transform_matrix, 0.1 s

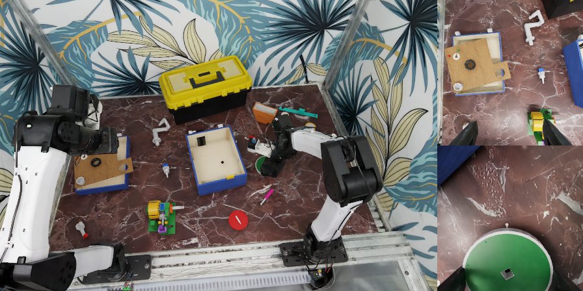R 320 -218 22, 15 24 -96, 86 -51 0, 84. L 272 284 303, 47 1 -88, 1 -100 -1, 68. Camera -139 -7 882, 55 -3 -84, -8 -100 -1
right matrix: 0.490 0.859 0.148 0.320 0.824 -0.511 0.244 -0.218 0.285 0.002 -0.959 0.022; gripper: 0.084
left matrix: 0.881 0.006 0.473 0.272 0.003 -1.000 0.008 0.284 0.473 -0.006 -0.881 0.303; gripper: 0.068

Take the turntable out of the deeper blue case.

right matrix: 0.488 0.864 0.122 0.317 0.830 -0.503 0.242 -0.218 0.271 -0.017 -0.963 0.013; gripper: 0.043
left matrix: 0.881 0.006 0.473 0.272 0.003 -1.000 0.007 0.284 0.473 -0.005 -0.881 0.303; gripper: 0.067
